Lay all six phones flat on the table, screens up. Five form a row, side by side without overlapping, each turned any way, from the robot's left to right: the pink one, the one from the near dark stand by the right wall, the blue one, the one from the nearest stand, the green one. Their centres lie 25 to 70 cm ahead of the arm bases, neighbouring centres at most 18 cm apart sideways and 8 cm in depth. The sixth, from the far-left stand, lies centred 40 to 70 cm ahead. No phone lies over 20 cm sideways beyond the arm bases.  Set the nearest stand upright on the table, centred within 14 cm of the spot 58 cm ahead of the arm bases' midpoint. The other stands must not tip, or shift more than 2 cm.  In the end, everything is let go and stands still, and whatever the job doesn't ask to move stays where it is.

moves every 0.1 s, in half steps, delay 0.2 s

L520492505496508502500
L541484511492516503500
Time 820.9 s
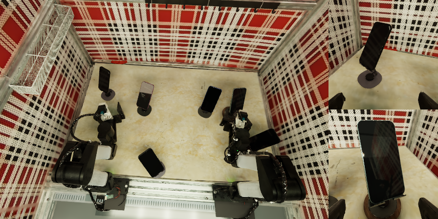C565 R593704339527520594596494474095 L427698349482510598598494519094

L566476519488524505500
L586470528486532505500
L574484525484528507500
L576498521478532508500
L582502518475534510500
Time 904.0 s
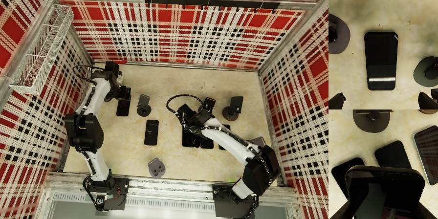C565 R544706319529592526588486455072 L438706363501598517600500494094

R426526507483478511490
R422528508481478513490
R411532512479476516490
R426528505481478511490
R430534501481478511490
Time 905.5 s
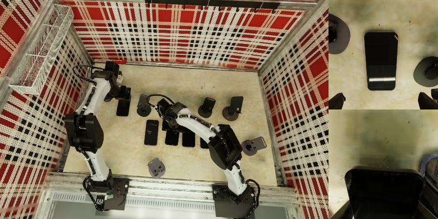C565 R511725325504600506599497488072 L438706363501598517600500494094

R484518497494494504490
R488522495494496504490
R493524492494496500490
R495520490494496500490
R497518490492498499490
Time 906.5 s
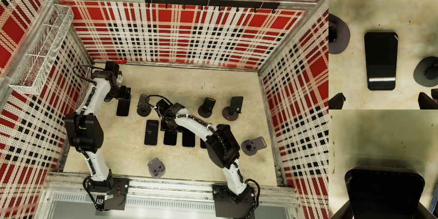C565 R509729326500600504600500492072 L438706363501598517600500494094

hold
hold
hold
hold
hold
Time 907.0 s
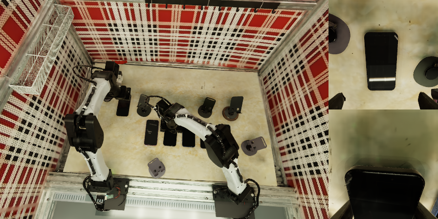C565 R508730325499600502600501493072 L438706363501598517600500494094

R500500500500500500522
R500500500500500500522
R500500500500500500519
hold
hold
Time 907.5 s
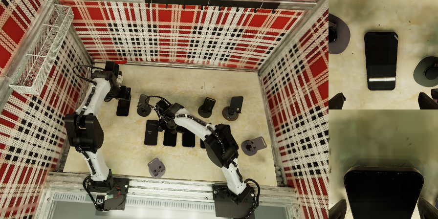C565 R508730325500600502600500493092 L438706363501598517600500494094

hold
R502476500502500500500
R502454500504498502500
R501416490514488505500
R501384480523480508500
R501356452535472514500
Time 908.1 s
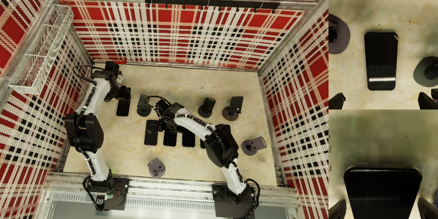C565 R508729325500600501600500494093 L438706363501598517600500494094

R501348432539468515500
R500370412541466515500
R491392408543466515500
R488426415541472513500
R483444427539476513500
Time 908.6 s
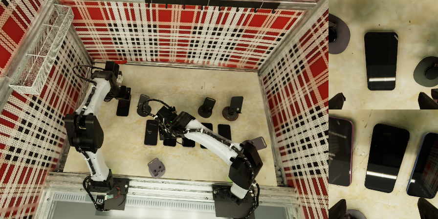C565 R508708313493598517599505511093 L438706363501598517600500494094

R482456441535482516500
R480466443535484516500
R476470442535486518500
R474470444535488520500
R470478444536488524500
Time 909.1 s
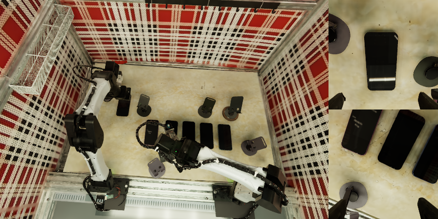C565 R505699291483593534593504536093 L438706363501598517600500494094

R470484446536490524500
R470486450534492524500
R467488456532492526500
R470490468530496526500
R472490474526498526500
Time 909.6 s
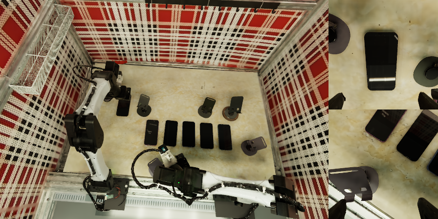C565 R501700275473585545586500552093 L438706363501598517600500494094

R475486482522500527500
R477482488518502525500
R481482493516502523500
R484482495514502521500
R486486497511502519500
